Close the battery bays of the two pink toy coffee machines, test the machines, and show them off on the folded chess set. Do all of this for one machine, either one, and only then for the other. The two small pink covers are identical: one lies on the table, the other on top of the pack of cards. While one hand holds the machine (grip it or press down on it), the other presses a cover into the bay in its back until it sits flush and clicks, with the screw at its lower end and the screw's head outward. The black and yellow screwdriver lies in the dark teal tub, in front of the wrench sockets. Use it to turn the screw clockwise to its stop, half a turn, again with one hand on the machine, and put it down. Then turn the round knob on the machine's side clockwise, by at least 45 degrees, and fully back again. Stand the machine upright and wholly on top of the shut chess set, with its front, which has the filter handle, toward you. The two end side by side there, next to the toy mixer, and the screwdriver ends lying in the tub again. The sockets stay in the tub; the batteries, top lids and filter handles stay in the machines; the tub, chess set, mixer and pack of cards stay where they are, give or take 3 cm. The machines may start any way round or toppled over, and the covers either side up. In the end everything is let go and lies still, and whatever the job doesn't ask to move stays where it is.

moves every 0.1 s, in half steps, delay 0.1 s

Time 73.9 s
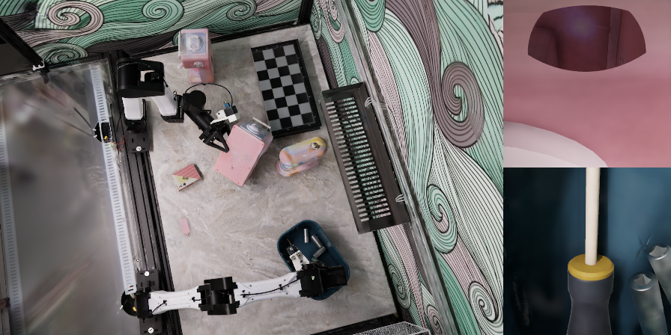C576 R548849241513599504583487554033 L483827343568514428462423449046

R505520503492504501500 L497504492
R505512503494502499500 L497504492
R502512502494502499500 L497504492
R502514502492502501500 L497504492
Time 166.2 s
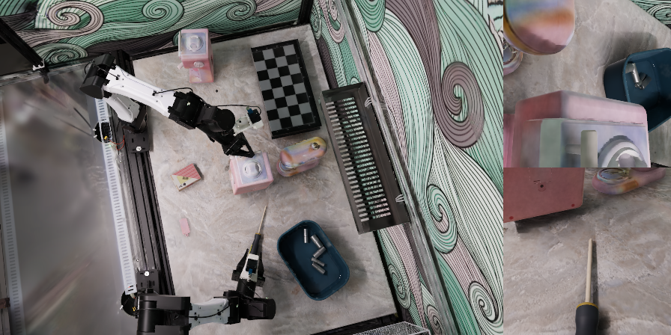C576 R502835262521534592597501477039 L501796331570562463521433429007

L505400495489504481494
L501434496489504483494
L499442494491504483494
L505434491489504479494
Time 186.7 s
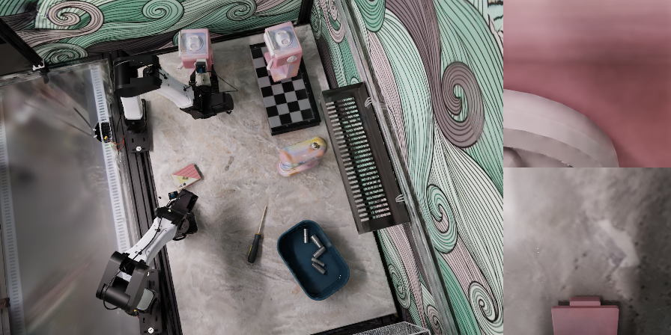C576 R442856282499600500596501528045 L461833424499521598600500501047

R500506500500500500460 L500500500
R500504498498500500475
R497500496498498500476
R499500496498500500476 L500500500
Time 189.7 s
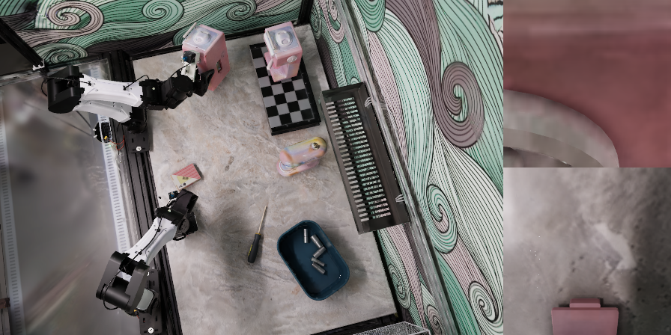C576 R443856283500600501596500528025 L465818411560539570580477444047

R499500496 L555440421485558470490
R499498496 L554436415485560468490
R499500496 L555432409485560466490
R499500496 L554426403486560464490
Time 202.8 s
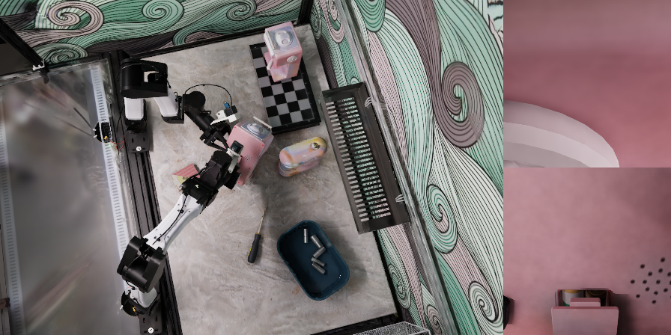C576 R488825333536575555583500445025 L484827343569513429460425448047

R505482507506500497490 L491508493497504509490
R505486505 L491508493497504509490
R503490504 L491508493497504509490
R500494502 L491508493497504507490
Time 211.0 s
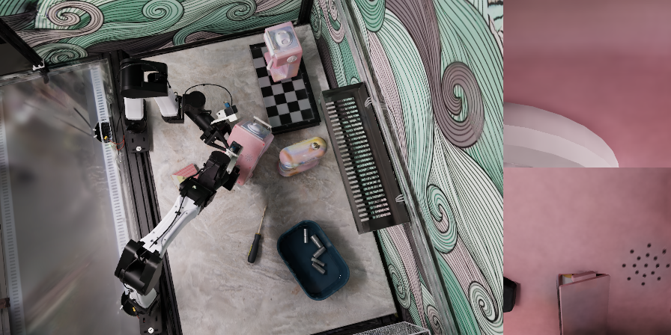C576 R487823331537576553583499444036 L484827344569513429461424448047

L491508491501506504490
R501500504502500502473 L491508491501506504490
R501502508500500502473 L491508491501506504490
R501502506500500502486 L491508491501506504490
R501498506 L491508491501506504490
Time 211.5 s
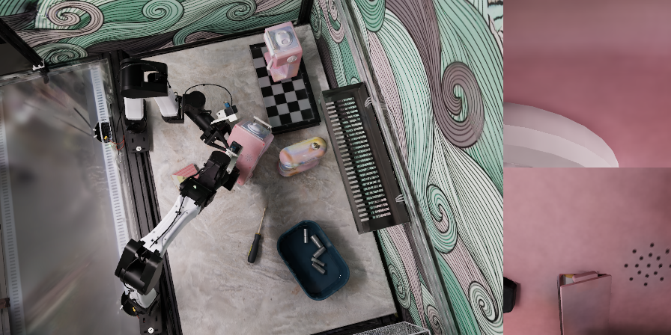C576 R487824331536577553583499444008 L484827344569513429461424448047

R504498512 L491508491501506504490
R509504517 L491508491501506504490
R512512523 L491508491501506504490
R514514522 L491508491501506504490
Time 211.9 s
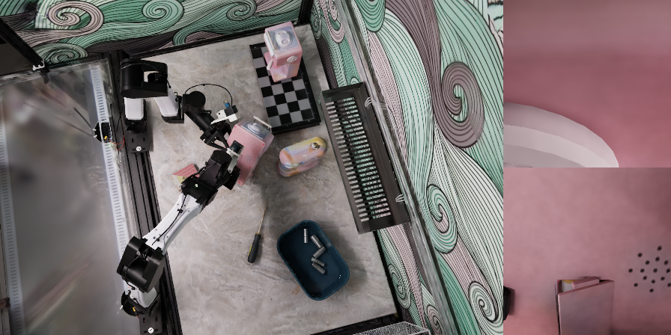C576 R487826332536577552583499444008 L484827344569513429461424448047

R514514524 L491508491501506504490
R517522530 L491508491501506504490
R516534528 L488508490501506504490
R516548526 L488506488502508502490
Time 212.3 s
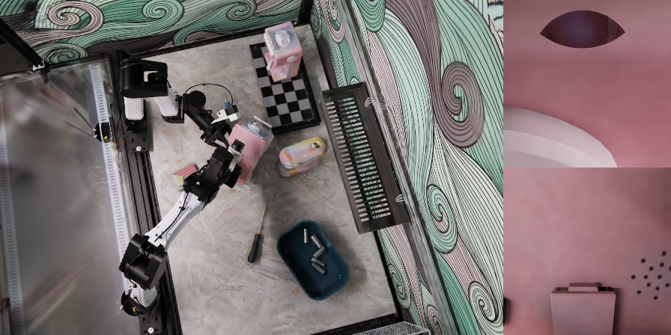C576 R488826333536578552583499444008 L484827344570513430464422449047

R514558524 L488506486504508499490
R511560521 L486506486504508497490
R511566521 L486506486504510497490
R511566519 L486506486506510497490
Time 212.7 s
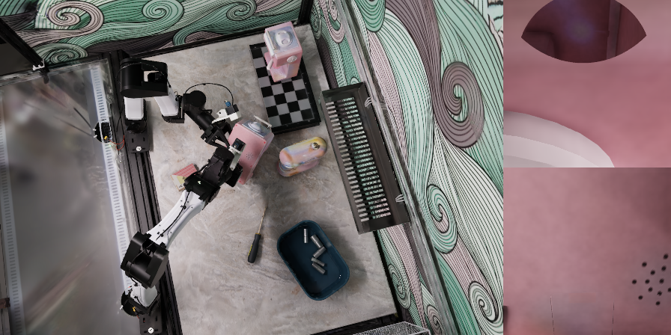C576 R489827334537577553583499444008 L485827345570513430465421450047

R509572517 L485508484506510497490
R509578517 L483506482508512497490
R508584515 L483506480507512495490
R508590515 L483506480507512495490
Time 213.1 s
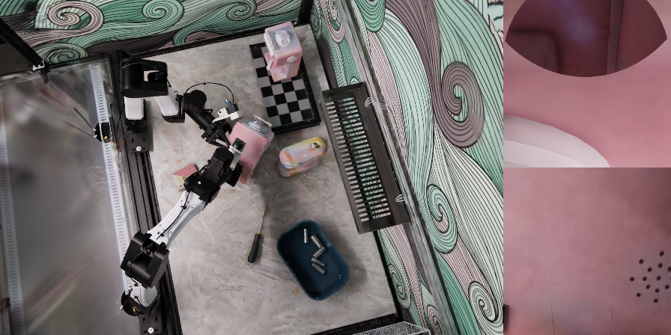C576 R489827335537575554583499444008 L485827345571514431467420450046

R506594515 L483504478509512493490
R506594513 L483504478509514493490
R506594511 L482504476511514490490
R506594511497500505500 L480504477511514490490
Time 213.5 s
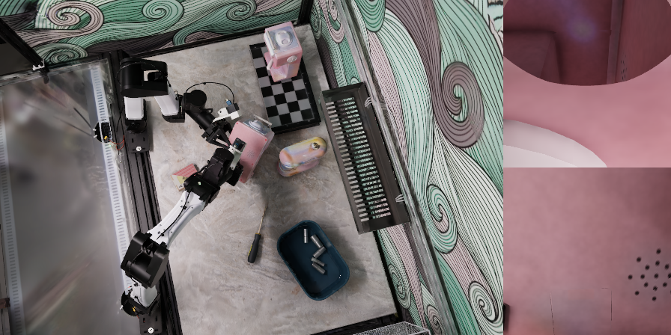C576 R490827336538574555583499444008 L485828346571514431469419451046

R506594511495500505500 L480504477511514490490
R503594510495500505500 L480504475511514490490
R503594510495500505500 L480504475511514490490
R503594510495500505500 L480504475511514490490
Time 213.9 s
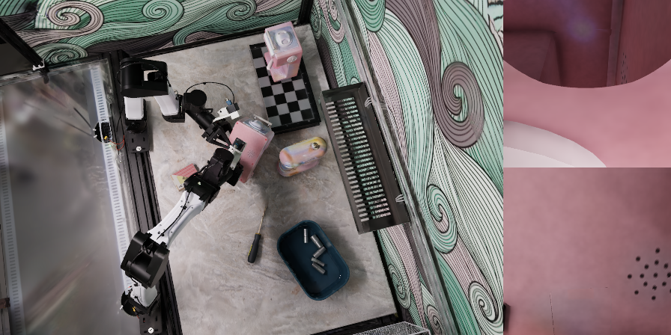C576 R490827336538574555583499444008 L485828346571514431469418451046

R503594510495500507500 L480504475511514490490
R501572504495500507500 L480504475512516488490
R498550500495500507500 L480504475512516488490
R493530495495500507500 L480504475512516488490
R491508491495500507500 L480504475512516488490
R485490482493500507500 L480504475512516488490
R480474473493500507500 L480504475512516488490
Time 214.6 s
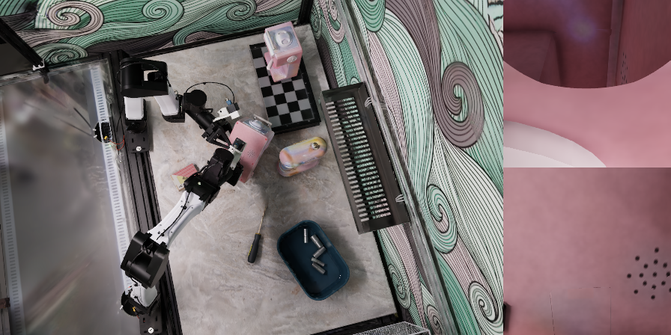C576 R490827336538574555583499444008 L485828346571514431469418451046

R472458462495500505500 L480504475511514490490
R467442455 L483506480509512493490
R465424432502498502532 L484506488506510497490
R467416414506496499532 L487508492504508499490
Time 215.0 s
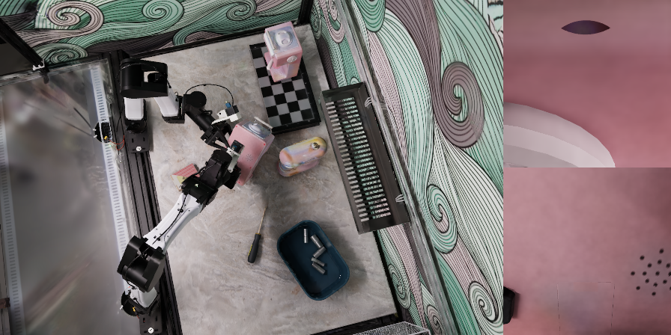C576 R487824332537576553583499444015 L485827343569513429463422449046

R483448403512492496517 L487508492502506502490
R508480404515488494500 L487506494
R523510410517486491500 L487506494
R516504449515486492500 L487506494
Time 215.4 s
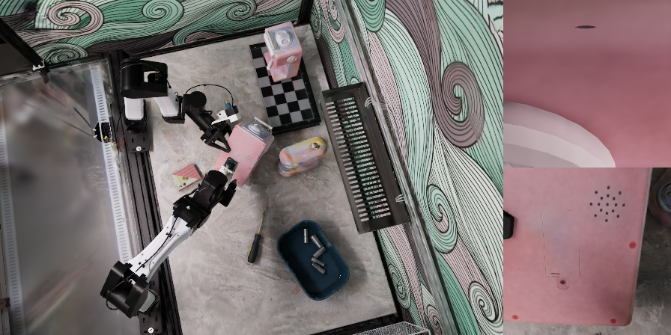C576 R484818316535574557584501446039 L484827343569513429462423449046

R514492461521482489500 L487506494
R520478460526480484500 L487506494
R521486442528480484500 L489506494
R520480457522486486500 L487506494
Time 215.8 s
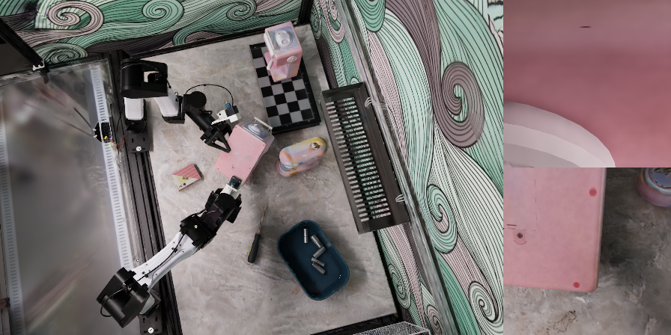C576 R488824306533571563587503450039 L484827343569513429462423449046

R516482461522482485500 L487506494
R516482459524478484500 L487506494
R517494439526478484500 L487506494
R513488455520484487500 L487506494
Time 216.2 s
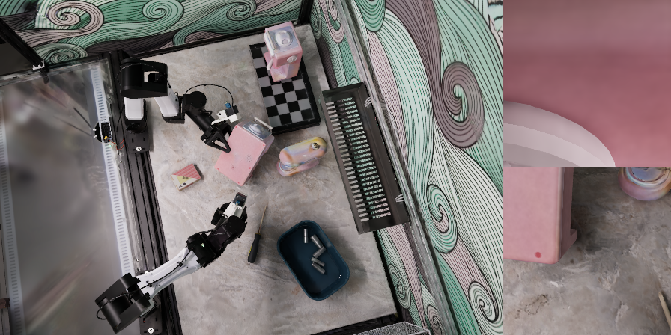C576 R493828294532564570589505455039 L484827343569513429462423449046

R508486462522480485500 L487506494
R510484460524476482500 L487506494
R515498439526476484500 L487506494
R509500454518482487500 L487506494
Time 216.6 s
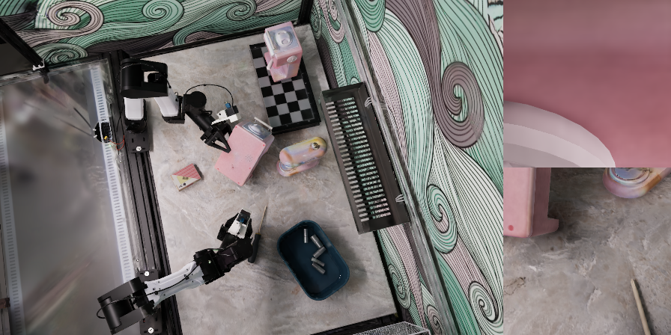C576 R497828284532555577591504459039 L484827343569513429462423449046

R502506459519478489500 L487506494
R502508457521476489500 L487506494
R507514442521476489500 L487506494
R503512453517482491500 L487506494
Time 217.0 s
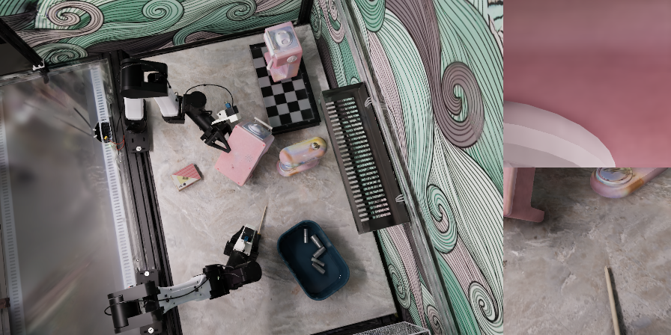C576 R501831275530548583593503465039 L484827343569513429462423449046

R495506466517480491500 L487506494
R494498475515480492500 L487506494
R498500474515482492500 L487506494
R502496473513486494500 L487506494
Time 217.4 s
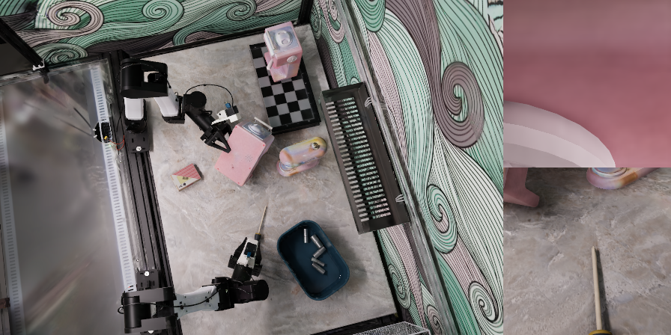C576 R501834269527543586595502470039 L484827343569513429462423449046

R497494480512486496500 L487506494
R494494485510488498500 L487506494
R492496487510490500500 L487506494
R492498487510492502500 L487506494
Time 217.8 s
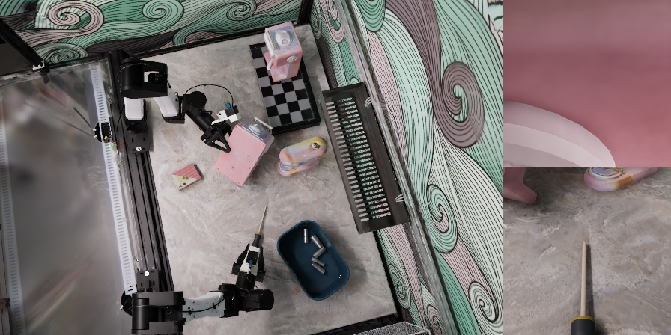C576 R503835265525539589597498474039 L484827343569513429462423449046

R494498485510492502500 L487506494
R496496484509492503500 L487506494
R493494491509494503500 L487506494
R490494498507494503500 L487506494
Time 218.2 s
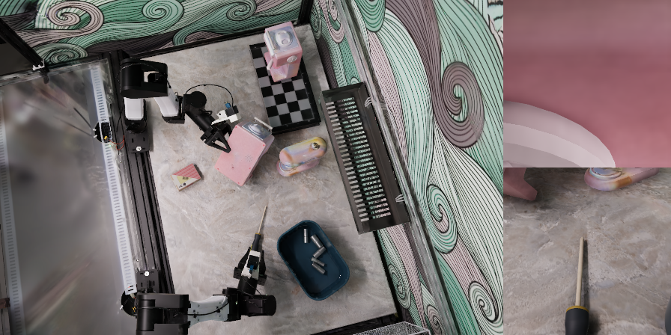C576 R504835263524537590597497476039 L484827343569513429462423449046

R486494502507494505500 L487506494
R486494500507496507500 L487506494
R488494500507496507500 L487506494
R490494500505498507500 L487506494
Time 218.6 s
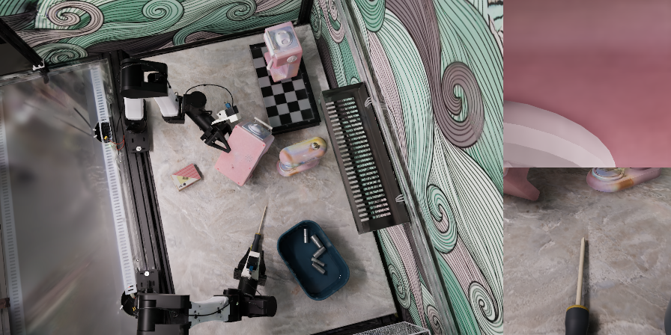C576 R503835263522536591597498477039 L484827343569513429462423449046

R492494499505498505500 L487506494
R496496501 L489506494
R498496500 L487506494
L489506494
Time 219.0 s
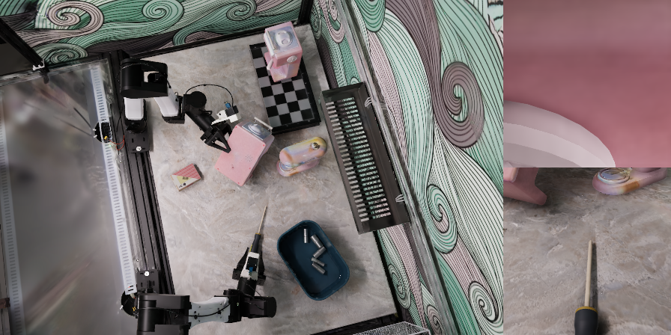C576 R502835263521534592598500478039 L484827343569513429462423449046

L487506494
L487506494
L487506494
R502508502500502500500 L487506494
R501516506500504500500 L487506494
R501522508498506500500 L487506494
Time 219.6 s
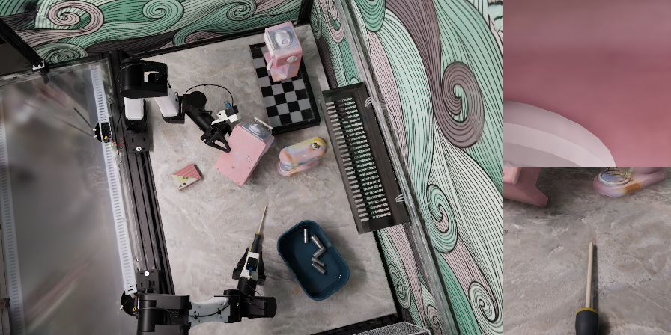C576 R503835263521534592597499478039 L484827343569513429462423449046

R498530510498508502500 L489506494
R500534512498510502500 L489506494
R500536514496510501500 L487506494
R505540519496508501500 L487506494
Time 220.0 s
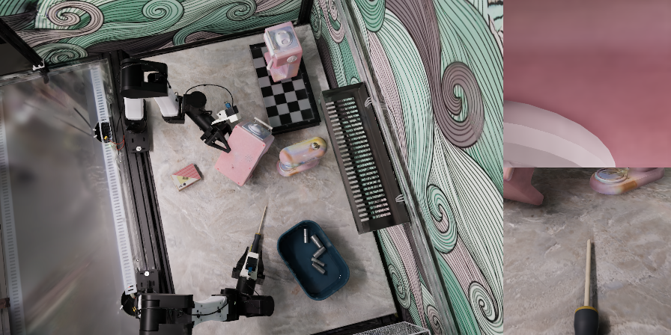C576 R502838264523533592597501475039 L484827343569513429462423449046

R512542524496508499500 L487506494
R514548526496506499500 L487506494
R512546524496506499500 L487506494
R510532515496506499500 L487506494
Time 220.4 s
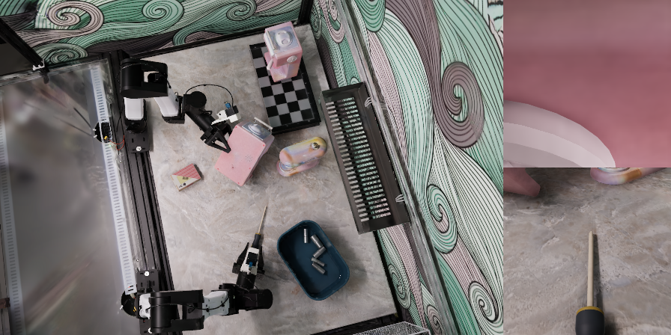C576 R503844268523533591597502475039 L484827343569513429462423449046

R509528509495506497500 L487506494
R507528507495506497500 L489506494
R503532508496506499500 L489506494
R501526506496504501500 L487506494
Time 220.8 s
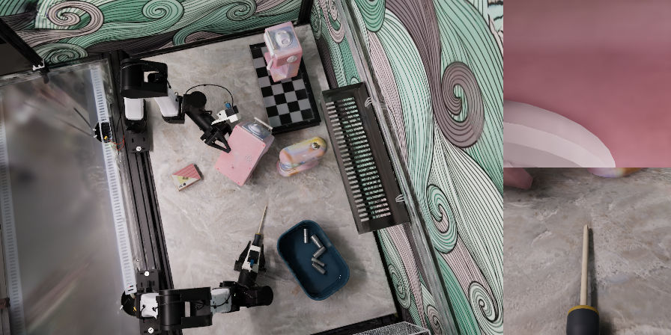C576 R504847269524533591597500474039 L484827343569513429462423449046

R501522504496504501500 L487506494
R500522502496504501500 L487506494
R500526502496504501500 L489506494
R500528502496504501500 L487506494
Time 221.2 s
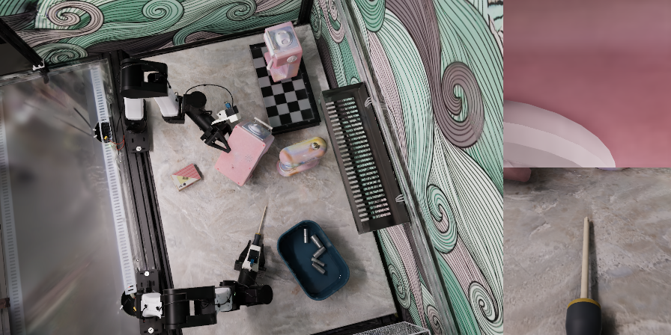C576 R504850269524533591597501474039 L484827343569513429462423449046

R500522502496504499500 L487506494
R502516502496504499500 L489506494
R502510502496504499500 L489506494
R500510502496504499500 L487506494
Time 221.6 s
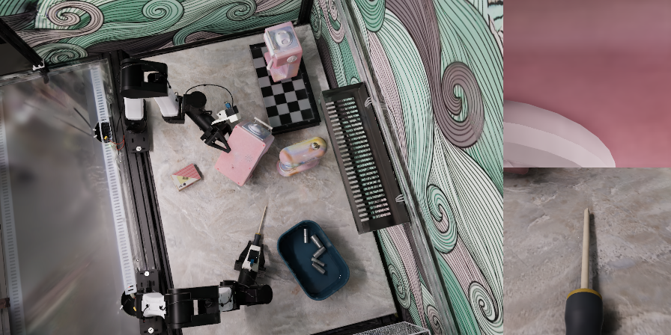C576 R504852269524533591597501474039 L484827343569513429462423449046

R500510502496504501500 L487506494
R500510502496504501500 L487506494
R498512502 L487506494
R496510503 L487506494
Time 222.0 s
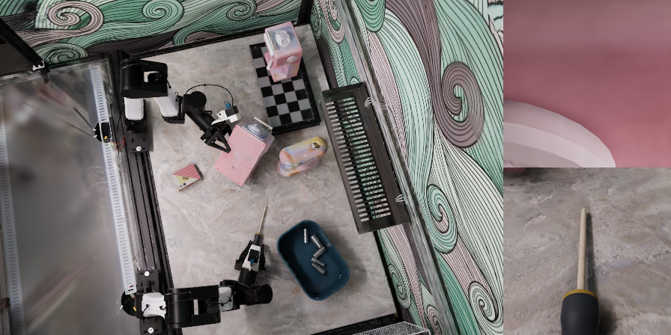C576 R504853269525534591596500473039 L484827343569513429462423449046

R498506500 L489506494
R498504500 L487506494
R498504500 L487506494
R496504501 L487506494
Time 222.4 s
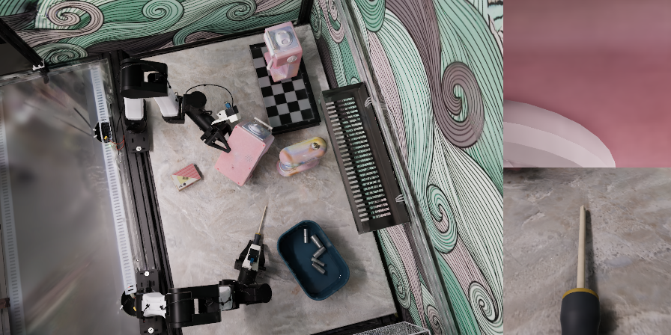C576 R504853270526534590596500473039 L484827343569513429462423449046

R496504501 L489506494
R496504501 L487506494
R496504501 L489506494
R496504501 L489506494
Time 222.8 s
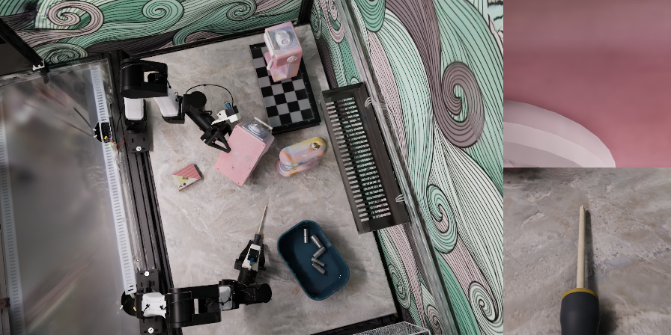C576 R504853270526534590596499472039 L484827343569513429462423449046

R496504501 L487506494
R498504500 L487506494
R498504500 L489506494
R498504500 L487506494
R498504498498500502460 L487506494
R498504498498500502460 L487506494
R498504498498502502476 L489506494
R500504498500502502476 L487506494
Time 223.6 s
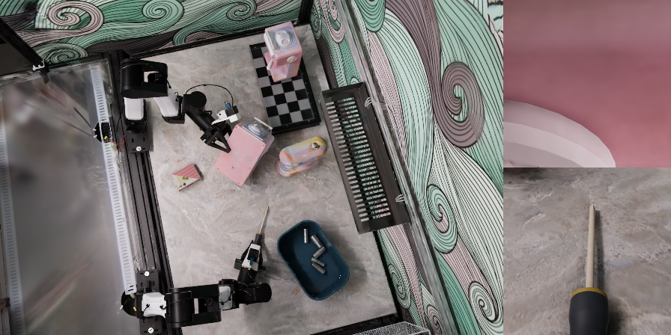C576 R504853270526534590596499473024 L484827343569513429462423449046

R500502498500502502476 L487506494
R498504498 L489506494
R498504498 L489506494
R498504498 L487506494
R498504498 L487506494
R498504498 L487506494
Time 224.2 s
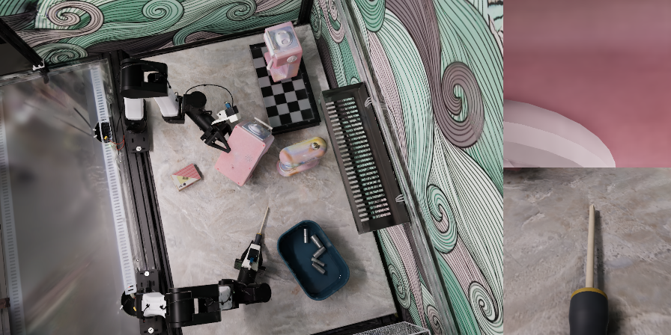C576 R504853270526534590596499472024 L484827343569513429462423449046

R498504498 L487506494
R498504498 L489506494
L487506494
R498480498 L489506494
R498456498 L487506494
R494428501496500499490 L489506494
R495404505495500493490 L487506494
R483380519483500478490 L487506494
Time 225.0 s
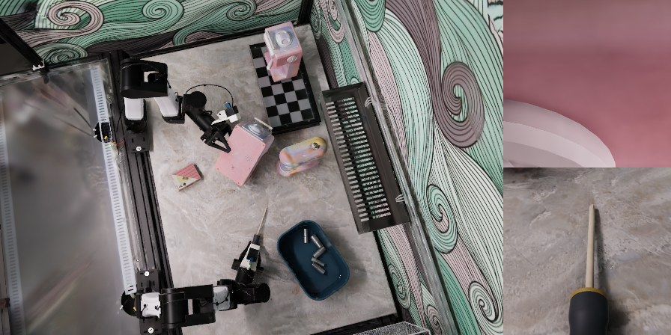C576 R502850269526538589596504471024 L484827343569513429462423449046

R468374529471500470490 L487506494
R453376540461498468490 L487506494
R451380540457498470490 L487506494
R451390540452498475490 L489506494
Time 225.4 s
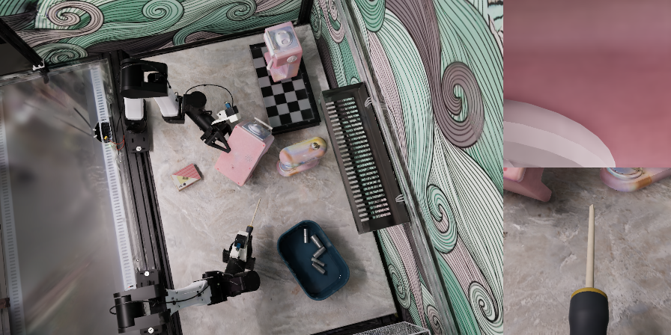C576 R495832276529548583596488474024 L484827343569513429462423449046

R456392541450498479490 L489506494
R460388545450498479490 L487506494
R458388543449498482490 L489506494
R456390541449498482490 L489506494
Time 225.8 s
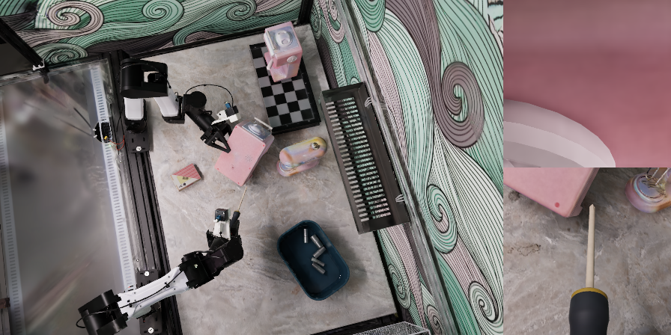C576 R484816288529567568595473487025 L484827343569513429462423449046

R455390539448498480490 L487506494
R461408536452500479490 L487506494
R467430535453502481490 L489506494
R481456521463508485490 L489506496
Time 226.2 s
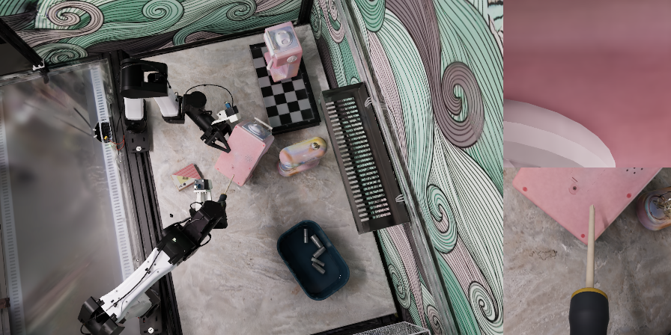C576 R476803297531579553593463501025 L484827343569513429462423449046

R487466522470510486490 L487506496
R493468523477512483490 L487506494
R497466535483512482490 L487506494
R497464535491510483490 L487506494
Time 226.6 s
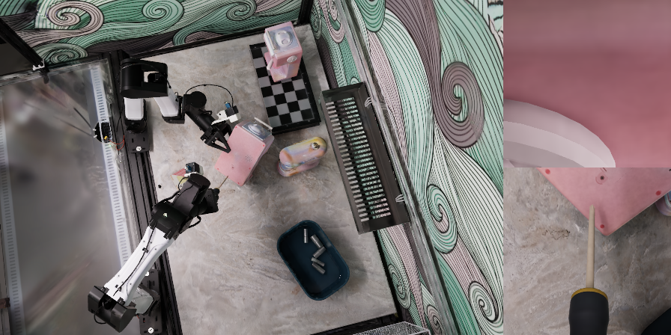C576 R470804303535588532591460512025 L484827343569513429462423449046

R508460523500510486490 L489506494
R513462520506510489490 L487506494
R517464522511508490490 L489506494
R515468530511506490490 L487508494
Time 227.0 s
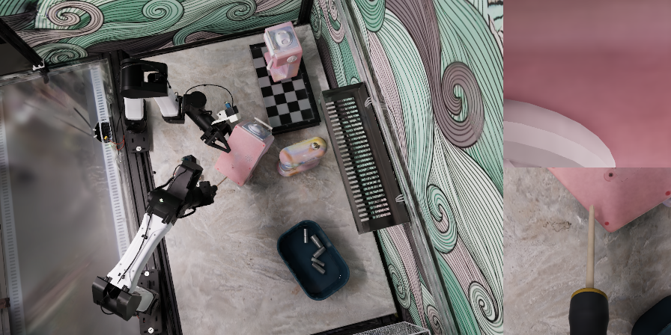C576 R470805304538589524590458513025 L484827343569513429462423449046

R513470532513504492490 L489506496
R511468535513504492490 L489506494
R513468534515504492490 L487506494
R513466534515504492490 L487506494
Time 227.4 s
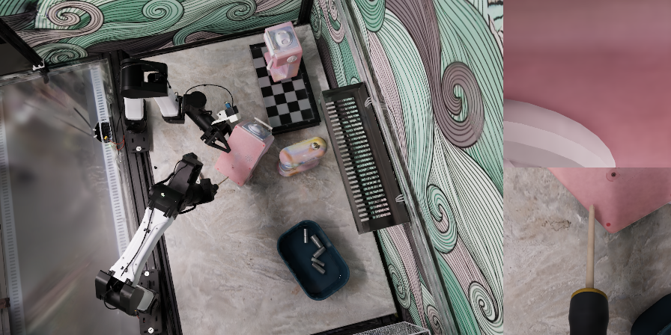C576 R470807306539590520589458514025 L484827343569513429462423449046

R513464530517504491490 L487508494
R512460526519504493490 L487506494
R512456524519502493490 L489506494
R512456524519502493490 L489506496
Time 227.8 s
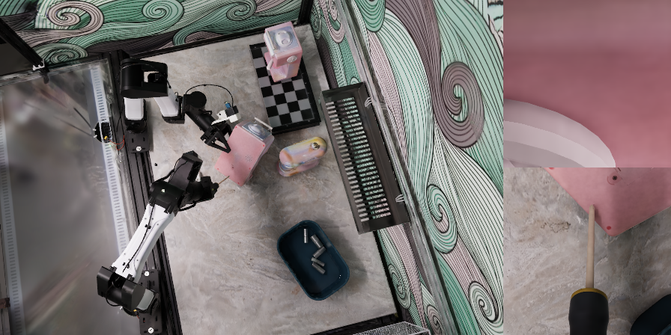C576 R470808307540590519589457515025 L484827343569513429462423449046

R512456524519502493490 L487506494
R512456524519502493490 L487506494
R509462521517502493490 L489506494
R506472515514502496490 L487506496
R503482508510502497490 L487506496
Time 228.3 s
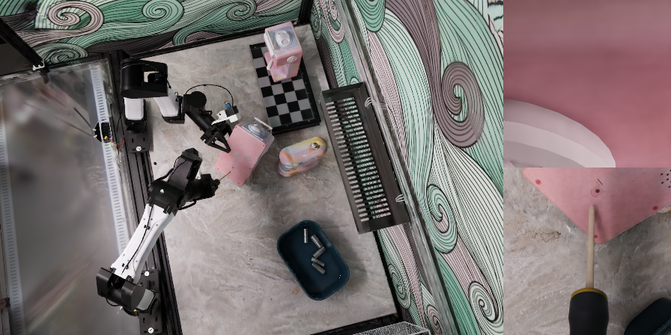C576 R471805309542588523589455512025 L484827343569513429462423449046

R503484504508500499490 L487506494
R500488502 L487506494
R500490498 L489506494
R498494498 L487506494
